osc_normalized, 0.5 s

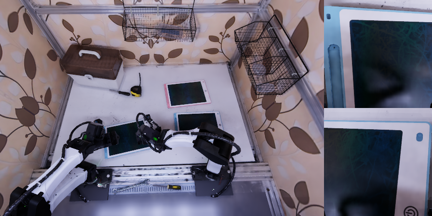R 215 30 30, 49 36 -79, 32 -92 -22, 92. L 181 228 41, 39 -21 -90, 15 -95 29, 92. Camera -117 -44 930, 48 -2 -88, -3 -100 0

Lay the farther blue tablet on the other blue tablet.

[-0.005, -0.031, 0.288, 0.068, -0.001, 0.032, -1.00, 0.054, -0.104, 0.219, -0.019, -0.020, 0.067, -1.00]
